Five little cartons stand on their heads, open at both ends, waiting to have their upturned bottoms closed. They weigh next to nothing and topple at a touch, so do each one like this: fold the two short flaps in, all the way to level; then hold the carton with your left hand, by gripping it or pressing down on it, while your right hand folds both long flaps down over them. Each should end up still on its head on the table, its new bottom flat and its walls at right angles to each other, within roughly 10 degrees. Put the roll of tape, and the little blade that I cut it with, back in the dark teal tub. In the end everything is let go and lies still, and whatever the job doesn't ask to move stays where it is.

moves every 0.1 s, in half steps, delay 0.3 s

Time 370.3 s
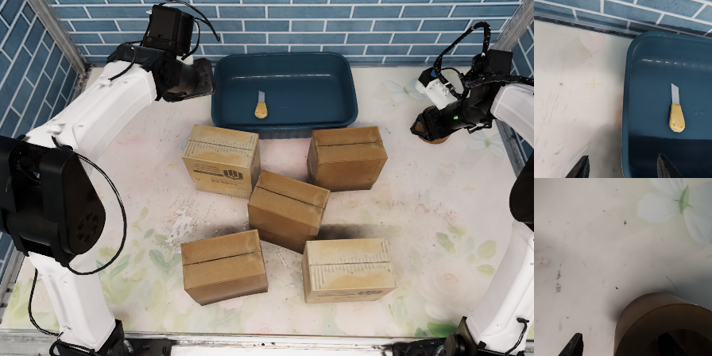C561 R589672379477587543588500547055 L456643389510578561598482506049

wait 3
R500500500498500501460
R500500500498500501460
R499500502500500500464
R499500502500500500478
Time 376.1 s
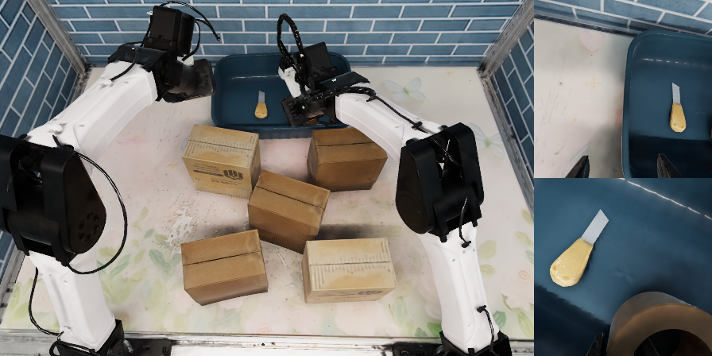C561 R509669389471581552588501547023 L456643389510578561598482506049

hold
hold
R500498500500500500519
R500498500500500500519
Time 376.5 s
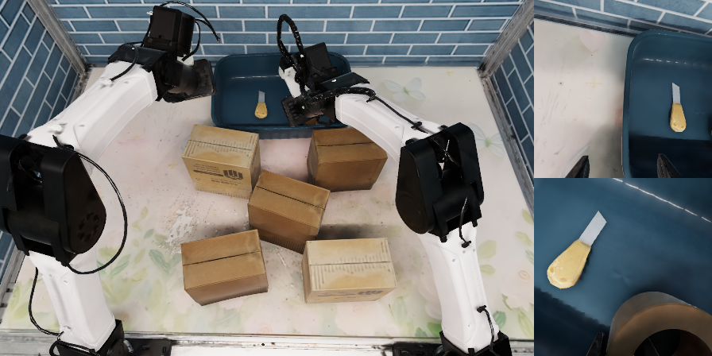C561 R509669390472580553588500547023 L456643389510578561598482506049

R500498500500500500517
R499502496
R499502496
R499502496
R499502496
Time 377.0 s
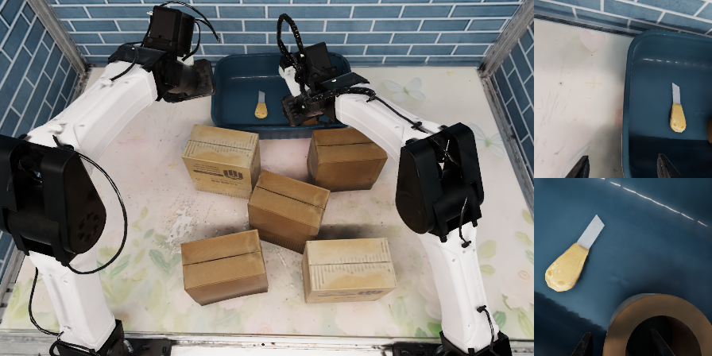C561 R509668391473580554589499546040 L456643389510578561598482506049

R499502496
R502468492501500502500
R503436490505500504500
R508400479502500501500
R513366470498500499500
R508320481509500505500
R505292489518500510500
R505340489516500509500
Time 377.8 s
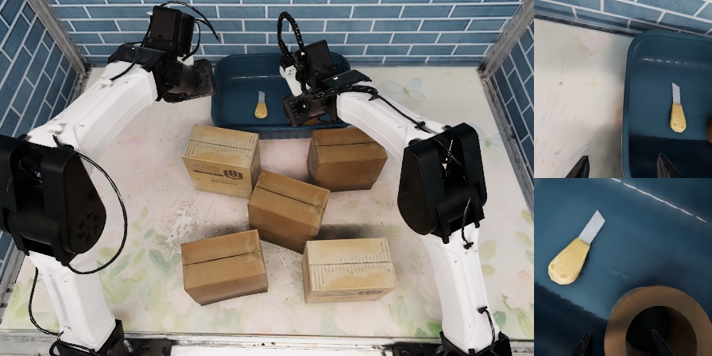C561 R510666388473582551589500546040 L456643389510578561598482506049

R505400489511500505500
R506458487
R503484490
R502482494
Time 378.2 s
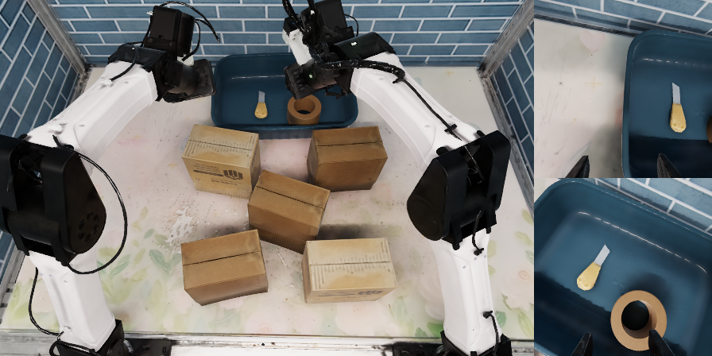C561 R510639388470576558589499546040 L456643389510578561598482506049

R501480498
R501478498
R500478500
R500478500
